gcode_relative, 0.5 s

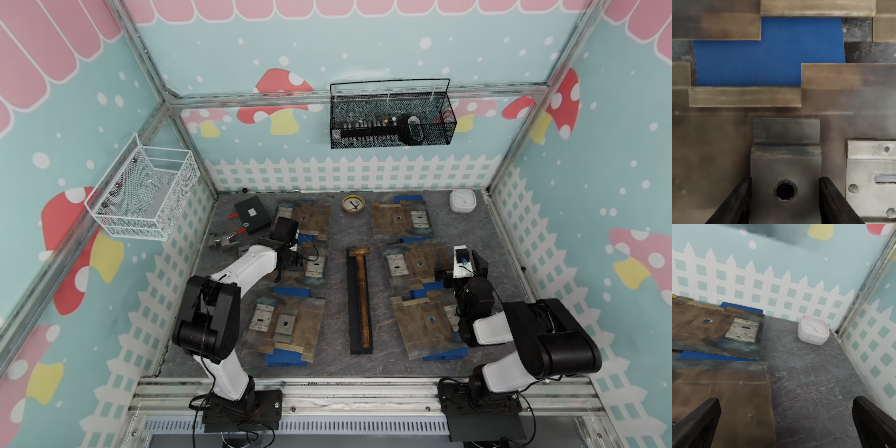R 358 -313 127, 99 -10 -13, -7 -97 25, 93. L 395 191 70, 40 -7 -91, -14 -99 1, 47. Camera -94 45 906, 61 0 -80, -3 -100 -2

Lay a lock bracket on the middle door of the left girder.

T2 G91 G1 X2.8 Y1.0 Z2.7 A-0.1 B-0.1 C0.1 S42.5
